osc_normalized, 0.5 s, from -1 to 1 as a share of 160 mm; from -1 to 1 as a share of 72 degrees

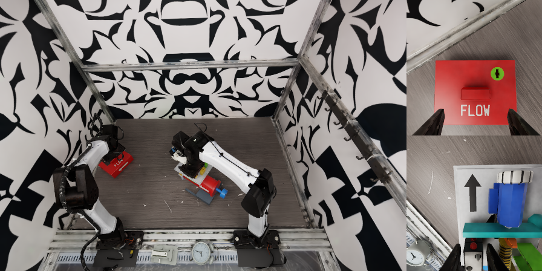R 231 -24 206, 8 14 -99, 83 -55 -1, 28. L 385 420 108, 27 41 -87, 84 -54 0, 71. Camera -133 -87 921, 62 1 -78, 0 -100 -2

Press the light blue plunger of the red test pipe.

[-0.041, -0.207, 0.301, 0.038, -0.024, -0.062, 0.42, 0.000, 0.000, 0.000, 0.000, 0.000, 0.000, -0.60]
